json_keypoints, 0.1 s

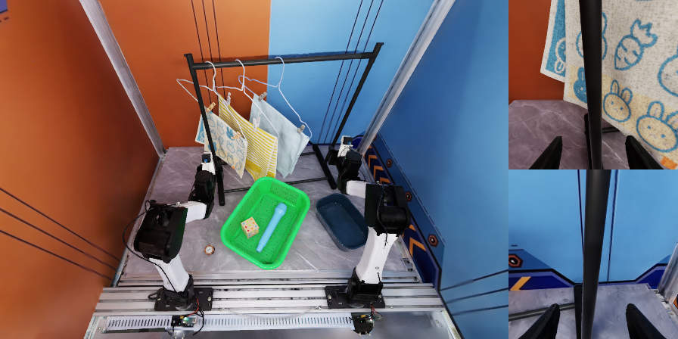R 583 -345 181, 99 -7 -10, -7 -100 0, 60. L 491 234 185, 100 1 -9, 1 -100 0, 59. Camera -129 54 877, 64 -1 -77, -1 -100 0
{"right": {"points": [463.5, -336.1, 192.7, 585.7, -305.0, 181.3, 579.7, -385.0, 181.2]}, "left": {"points": [371.1, 232.7, 195.7, 491.2, 194.9, 185.3, 490.1, 273.7, 185.6]}}

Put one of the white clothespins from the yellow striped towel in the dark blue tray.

{"right": {"points": [481.4, -336.9, 189.3, 603.5, -305.9, 177.9, 597.5, -385.6, 177.9]}, "left": {"points": [395.0, 232.6, 192.0, 515.0, 194.6, 180.8, 514.0, 273.6, 181.2]}}
